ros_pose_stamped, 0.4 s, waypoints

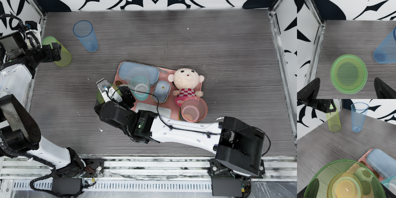R 248 167 166, 70 51 -50, 59 -81 0, 81. L 466 435 139, 74 0 -67, 0 -100 0, 89. Camera 2 1 873, 31 3 -95, 0 -100 -3
right_pose: {position: {x: 0.2476, y: 0.1670, z: 0.1660}, orientation: {x: -0.825, y: -0.267, z: -0.474, w: 0.156}}
right_gripper: {position: 0.0813}
left_pose: {position: {x: 0.4660, y: 0.4353, z: 0.1389}, orientation: {x: -0.913, y: 0.000, z: -0.407, w: 0.000}}
left_gripper: {position: 0.0891}

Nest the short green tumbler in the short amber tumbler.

right_pose: {position: {x: 0.2477, y: 0.1735, z: 0.1319}, orientation: {x: -0.824, y: -0.264, z: -0.475, w: 0.161}}
right_gripper: {position: 0.0750}
left_pose: {position: {x: 0.4839, y: 0.4340, z: 0.1314}, orientation: {x: -0.908, y: 0.006, z: -0.420, w: 0.003}}
left_gripper: {position: 0.0900}
